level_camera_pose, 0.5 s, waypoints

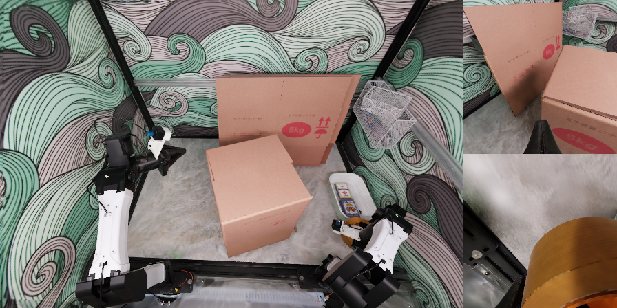R 463 822 217, 4 100 2, 51 -4 86, 34. L -176 500 427, 79 25 56, 58 0 -81, 0. Camera 911, -2 77 64, 100 2 0
R616706304504600502551496586034 L456625357579525556558500419000

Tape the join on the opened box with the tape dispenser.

R614685322516596523572473564000
